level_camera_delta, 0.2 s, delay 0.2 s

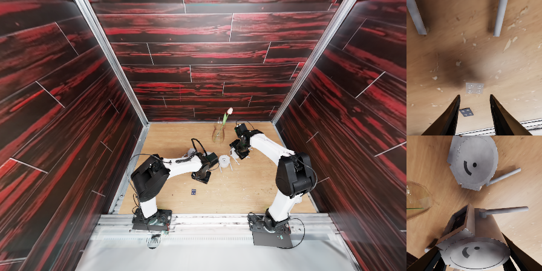R 213 703 420, -10 97 20, 57 22 -79, 72. L -16 766 264, 0 100 -1, 93 0 -36, 51. Camera 795, 0 78 63, 100 1 0

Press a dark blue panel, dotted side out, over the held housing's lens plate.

R514533480489502494459 L500500500500500500501
